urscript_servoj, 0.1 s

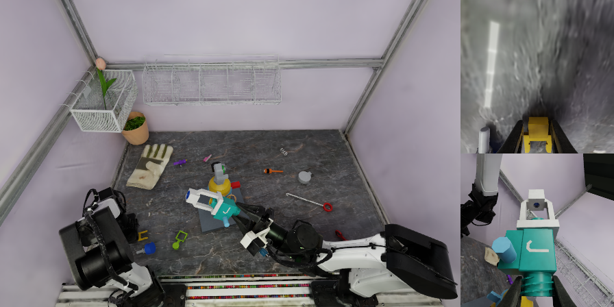R joints 67 79 22 74 5 -53, 168 41 287, 47 83 29, 44 -51 74, 33. L joints 31 89 42 -43 -2 -75, 197 421 18, -1 1 -100, 96 27 0, 27. Camera -110 67 878, 63 -2 -77, -2 -100 0
servoj([1.1688, 1.3858, 0.3901, 1.2944, 0.0943, -0.9251]) # right
rq_move(164) # right
servoj([0.5366, 1.5542, 0.7362, -0.7476, -0.0306, -1.3118]) # left
rq_move(181) # left

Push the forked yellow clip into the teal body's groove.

rq_move(255) # right
rq_move(255) # left
